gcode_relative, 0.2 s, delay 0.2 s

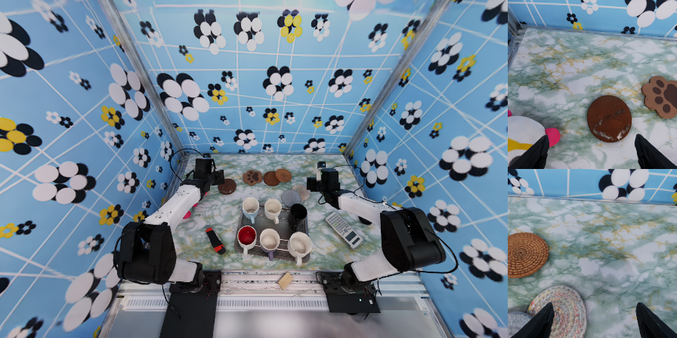R 438 -259 115, 79 -6 -61, -2 -100 7, 76. L 426 278 171, 72 5 -69, 10 -99 3, 83. Camera -46 67 798, 64 1 -77, 0 -100 -1

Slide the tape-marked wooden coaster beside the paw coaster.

T1 G91 G1 X14.7 Y34.2 Z-5.5 A-0.3 B9.2 C4.9 S60.1
T2 G91 G1 X4.3 Y-17.9 Z-21.4 A-1.7 B14.3 C0.5 S71.9
